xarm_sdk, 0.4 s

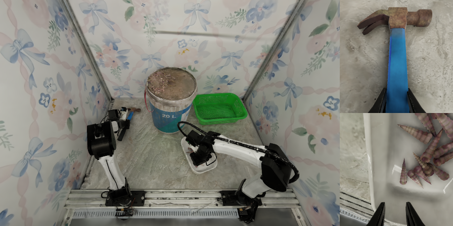R 167 -84 84, -6 9 -99, 44 -89 -10, 29. L 488 389 21, 65 -13 -74, -16 -99 3, 25. Camera -119 78 884, 63 -1 -78, 0 -100 1
right.set_servo_cartesian([166.9, -83.6, 84.3, -174.1, 0.8, 26.3])
right.set_gripper_position(265)
left.set_servo_cartesian([487.7, 388.8, 21.4, 177.6, -41.8, -7.6])
left.set_gripper_position(226)

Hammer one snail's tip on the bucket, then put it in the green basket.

right.set_servo_cartesian([165.6, -89.8, 93.9, -174.4, 1.2, 26.9])
right.set_gripper_position(264)
left.set_servo_cartesian([478.5, 389.1, 92.1, 181.2, -44.2, -12.5])
left.set_gripper_position(0)
